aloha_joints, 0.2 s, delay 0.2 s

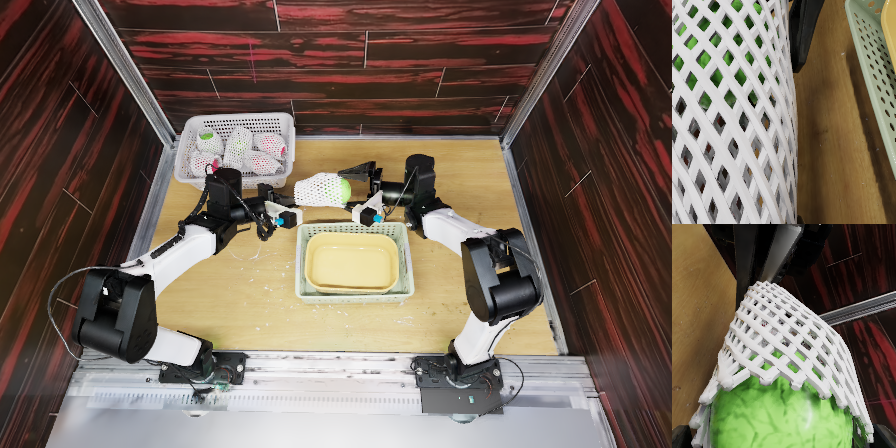R joints 16 102 58 32 -62 -77, 377 -31 224, 17 98 -11, 40 3 91, 81. L joints -17 86 49 9 42 77, 362 82 196, 44 -82 -35, -61 1 -79, 3. Camera -102 -33 916, 49 2 -87, 2 -100 -2
[-0.289, 1.495, 0.863, 0.149, 0.727, 1.346, 0.04, 0.286, 1.782, 1.019, 0.560, -1.091, -1.345, 0.92]

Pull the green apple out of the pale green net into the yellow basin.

[-0.289, 1.495, 0.863, 0.149, 0.727, 1.346, 0.00, 0.315, 1.805, 1.036, 0.600, -1.064, -1.319, 0.92]
